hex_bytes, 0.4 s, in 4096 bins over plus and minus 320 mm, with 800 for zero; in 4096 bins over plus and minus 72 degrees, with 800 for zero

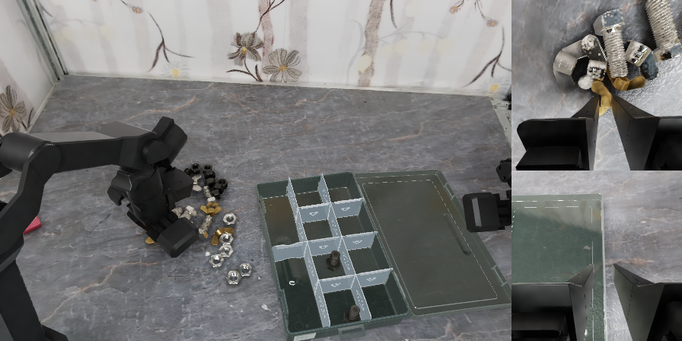R 416 636 434, -20 85 48, 98 14 16, 22. L -181 686 422, -1 100 0, 73 0 -69, 12. Camera 701, 0 76 64, 100 0 0

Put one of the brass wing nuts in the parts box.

800800800800800800BC68017FF7E1800800800F3F
